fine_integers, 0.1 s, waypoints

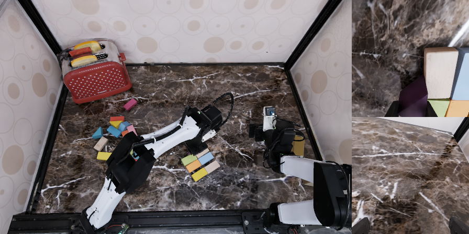R 376 -343 63, 86 -12 -49, -3 -98 19, 93. L 277 -37 35, 1 -1 -100, -87 -50 0, 29. Camera -13 44 836, 48 -2 -88, -2 -100 1
37630,-34253,6260,25678,1043,14812,9252,27730,-3737,3511,27184,-15744,160,2894

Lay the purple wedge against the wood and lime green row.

37629,-34255,6262,25680,1030,14817,9260,27409,-3921,3432,27231,-15614,229,1786
